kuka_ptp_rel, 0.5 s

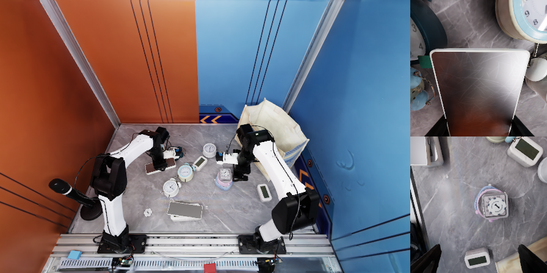R joints 15 89 87 -83 -14 -68, 263 -192 210, 3 26 -97, 99 -11 0, 93. L joints -19 115 92 -66 0 52, 364 182 83, 1 0 -100, -94 -34 -1, 58. Camera -120 -59 901, 65 0 -76, 0 -100 0

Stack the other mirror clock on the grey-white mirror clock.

R: GRIP(93.9)
L: PTP_REL {A1 -7.69, A2 -7.12, A3 -5.07, A4 -2.37, A5 0.13, A6 -1.63}
L: GRIP(17.4)
